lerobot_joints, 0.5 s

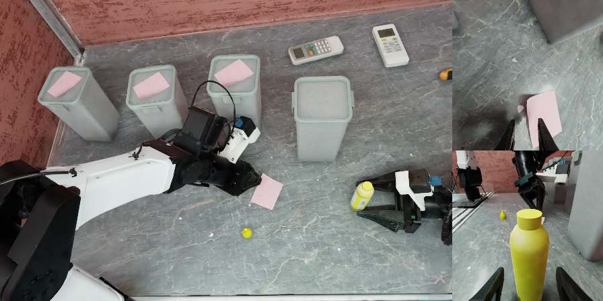R joints 0 122 21 71 -84 -30, 248 -139 36, 9 99 -7, 100 -9 -1, 56. L joints -26 97 47 -13 26 -4, 290 81 29, 18 -56 -81, -52 -75 41, 22. Camera 8 4 697, 46 18 -87, 8 -98 -16
{"right_j1.pos": -0.1, "right_j2.pos": 122.5, "right_j3.pos": 20.6, "right_j4.pos": 71.2, "right_j5.pos": -84.2, "right_j6.pos": -29.8, "right_grip.pos": 61, "left_j1.pos": -26.1, "left_j2.pos": 97.0, "left_j3.pos": 47.3, "left_j4.pos": -13.3, "left_j5.pos": 25.5, "left_j6.pos": -4.0, "left_grip.pos": 24}

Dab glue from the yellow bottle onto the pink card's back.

{"right_j1.pos": -0.1, "right_j2.pos": 122.5, "right_j3.pos": 20.6, "right_j4.pos": 71.2, "right_j5.pos": -84.2, "right_j6.pos": -29.8, "right_grip.pos": 61, "left_j1.pos": -26.0, "left_j2.pos": 94.9, "left_j3.pos": 46.6, "left_j4.pos": -9.9, "left_j5.pos": 25.6, "left_j6.pos": -4.1, "left_grip.pos": 24}
